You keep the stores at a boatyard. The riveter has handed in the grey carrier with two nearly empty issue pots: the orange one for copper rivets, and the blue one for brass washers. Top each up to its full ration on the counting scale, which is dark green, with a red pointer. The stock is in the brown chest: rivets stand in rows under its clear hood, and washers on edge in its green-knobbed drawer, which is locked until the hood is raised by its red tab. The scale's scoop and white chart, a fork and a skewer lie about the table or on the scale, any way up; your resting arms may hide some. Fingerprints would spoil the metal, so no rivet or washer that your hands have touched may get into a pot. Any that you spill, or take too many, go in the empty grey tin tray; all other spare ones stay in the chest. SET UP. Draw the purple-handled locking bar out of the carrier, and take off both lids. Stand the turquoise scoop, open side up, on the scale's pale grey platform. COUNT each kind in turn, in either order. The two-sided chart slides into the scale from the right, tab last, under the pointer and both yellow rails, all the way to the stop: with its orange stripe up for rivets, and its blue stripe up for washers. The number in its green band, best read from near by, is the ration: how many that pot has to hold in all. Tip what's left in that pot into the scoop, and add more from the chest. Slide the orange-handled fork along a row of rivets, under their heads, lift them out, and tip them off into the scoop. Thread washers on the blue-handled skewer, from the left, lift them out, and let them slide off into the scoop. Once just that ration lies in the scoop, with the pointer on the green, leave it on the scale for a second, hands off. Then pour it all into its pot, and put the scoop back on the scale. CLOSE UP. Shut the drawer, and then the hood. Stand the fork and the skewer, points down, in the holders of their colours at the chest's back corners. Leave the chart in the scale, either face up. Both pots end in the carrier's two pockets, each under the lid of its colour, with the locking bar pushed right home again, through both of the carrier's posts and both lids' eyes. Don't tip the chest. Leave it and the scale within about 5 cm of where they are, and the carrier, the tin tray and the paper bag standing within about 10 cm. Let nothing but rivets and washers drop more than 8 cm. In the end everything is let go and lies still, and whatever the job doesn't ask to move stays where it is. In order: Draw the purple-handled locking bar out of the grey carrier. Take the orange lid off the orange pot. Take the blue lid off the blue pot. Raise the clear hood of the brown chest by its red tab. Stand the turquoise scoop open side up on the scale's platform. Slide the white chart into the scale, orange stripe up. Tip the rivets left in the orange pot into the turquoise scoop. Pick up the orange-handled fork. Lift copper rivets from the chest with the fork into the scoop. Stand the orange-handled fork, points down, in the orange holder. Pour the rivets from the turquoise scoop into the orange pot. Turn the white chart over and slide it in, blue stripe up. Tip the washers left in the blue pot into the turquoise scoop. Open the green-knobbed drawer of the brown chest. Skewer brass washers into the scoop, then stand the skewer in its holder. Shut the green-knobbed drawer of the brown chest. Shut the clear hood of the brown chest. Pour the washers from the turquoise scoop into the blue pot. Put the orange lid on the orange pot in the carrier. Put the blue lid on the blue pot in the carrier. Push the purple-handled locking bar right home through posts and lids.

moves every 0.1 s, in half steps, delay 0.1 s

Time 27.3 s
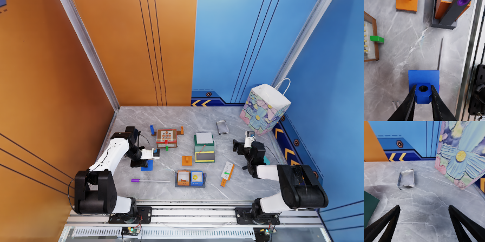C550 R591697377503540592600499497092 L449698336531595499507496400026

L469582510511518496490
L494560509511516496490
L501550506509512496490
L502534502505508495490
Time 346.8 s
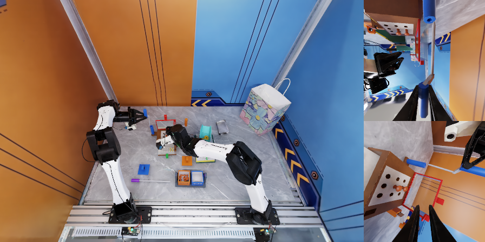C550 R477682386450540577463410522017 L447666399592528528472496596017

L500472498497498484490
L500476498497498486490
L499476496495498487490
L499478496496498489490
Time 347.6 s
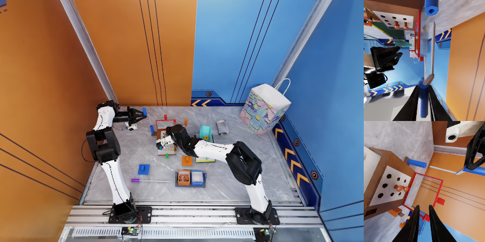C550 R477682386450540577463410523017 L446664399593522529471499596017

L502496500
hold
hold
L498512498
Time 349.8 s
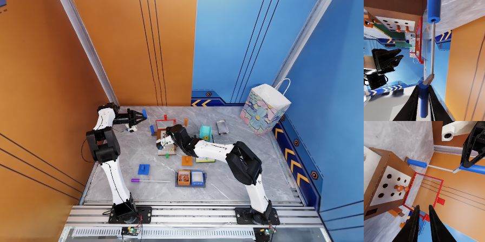C550 R477682386450540577463410523017 L446667399593522529470500595017

L511512504
L507512503
L502510502
hold
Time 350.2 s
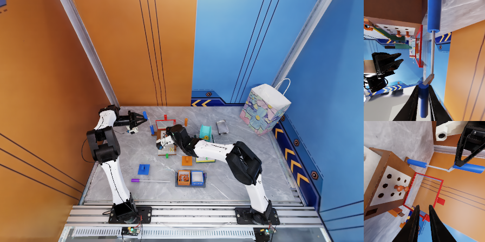C550 R477682386450540577463410523017 L446671399593521529470501595017

L504498501
L504498501
L506498501
L506498501
L506498501
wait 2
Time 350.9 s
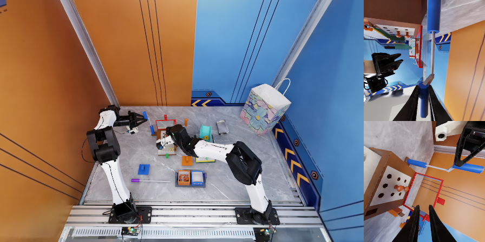C550 R477682386450540577463410523017 L446671399593521530470501595017

L502516500
L502534500
L502548500
L500552500
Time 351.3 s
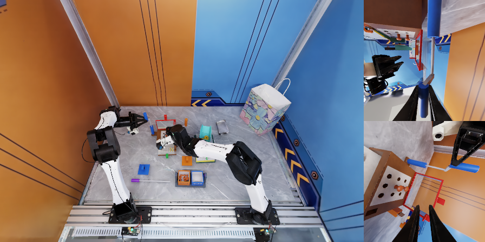C550 R477682386450540577463410523017 L446674399593521530470501595017

L500556502
L501562504
L501568504
L501572504
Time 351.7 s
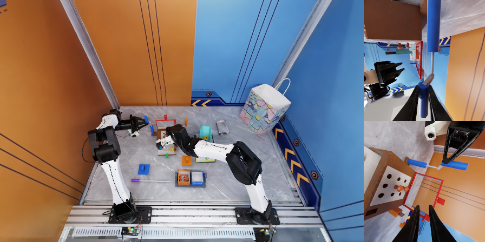C550 R477682386450540577463410523017 L446681398593521530470499595017

L503554504
L502534502
L500520502
L500516502
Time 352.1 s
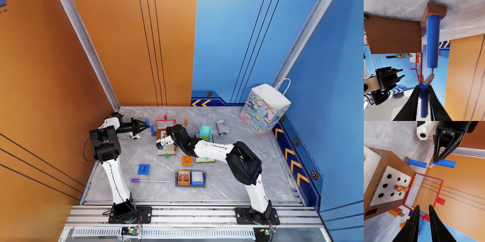C550 R477682386450540577463410523017 L446687399593521530469499595017

L500516502
L500516502
L500514502
L500512500
L500504500
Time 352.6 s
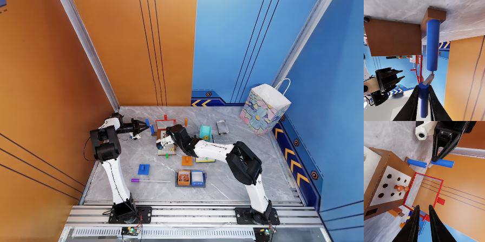C550 R477682386450540577463410523017 L446689399593521530470500595017

hold
hold
hold
R494502483490512512500
R489504464483522526500
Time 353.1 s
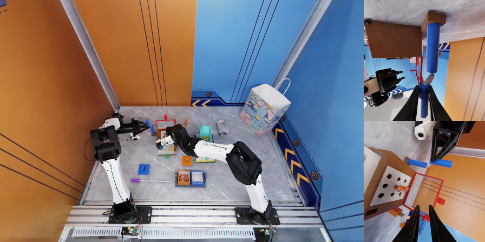C550 R477682386450540577464410523017 L446689399593522530470500595017

R489510445472540544500 L500498500500502498522
R488512429464552556500 L500498500500502498522
R492512428460562567521 L474492493500500500518
R502512438461570571521 L447490482
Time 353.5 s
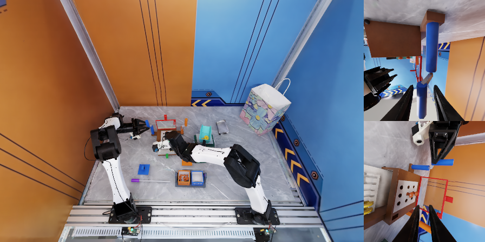C550 R475686378456543579485410541021 L446689399593522529470500595038

R514518450462574573512 L434486477
R520524457462578573500 L424488468
R519528462463578571500 L452494465493500497500
R515528464465578570500 L482496471493502497500
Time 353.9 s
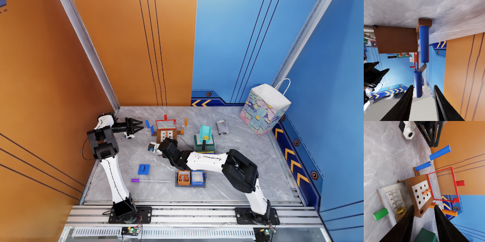C550 R475690368469547583529422555037 L436687399593521531469497595038

R512532467469578568500 L502498477493502497500
R511548465468576566500 L505500487
R513562463468576562500 L502502491
R512568461468574562500 L502502491
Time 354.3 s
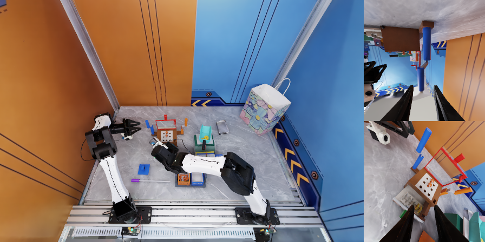C550 R476691363481552583571449548037 L434686397593521531469498595038

R508570460470574563500 L502502491
R505572456470574565500 L503502493
R504570460475566556500 L501500496
R503564465479556547500
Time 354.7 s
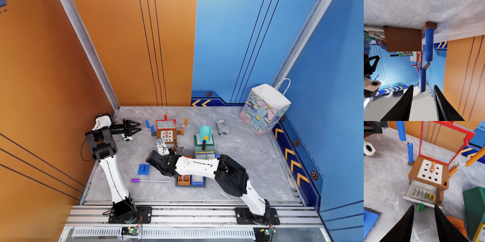C550 R476698358490560579595483525037 L435687396593521530469501595038

R505548474487538529500 L500496500
R503534485493524514500 L500494500
R500524492497512505500 L500496500
R496520493 L500494500
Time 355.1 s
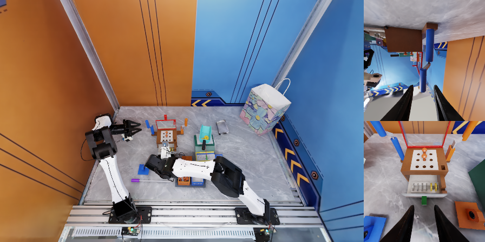C550 R477703355494564577600502506037 L435687395593521530469501595038

R498522492 L500494500
R498522492499500494500 L500494500
R499518494498500492500 L498494500
R500512498 L498494500
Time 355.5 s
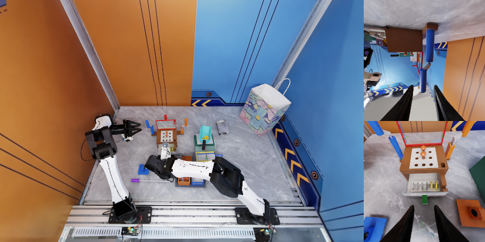C550 R476705354495565576600502505037 L435687395593521530469501595038

L498494502
L500494502
R500496502 L500494502
R500496502 L498494502
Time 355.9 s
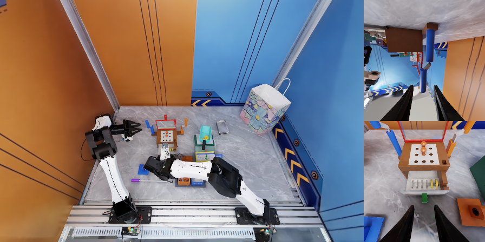C550 R476706353496565576600500505037 L435687395593521530469501595038

R500496502 L498496502
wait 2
R502514510
R501532516
R501548526
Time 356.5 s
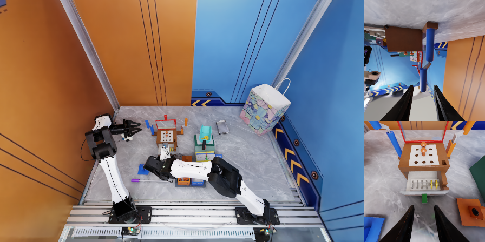C550 R476706354496565576600501504037 L435687395593521530469501595038

R500562531
R506558538
R506550542
R504532530
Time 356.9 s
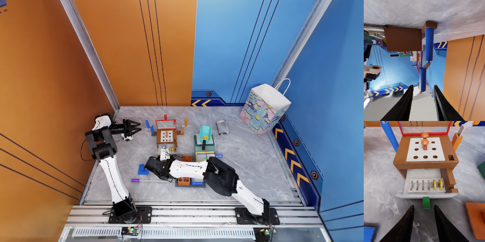C550 R475713357497564577600500504037 L435686395593521530469500595038

R501520516
R497512507
R498510502
R500510502
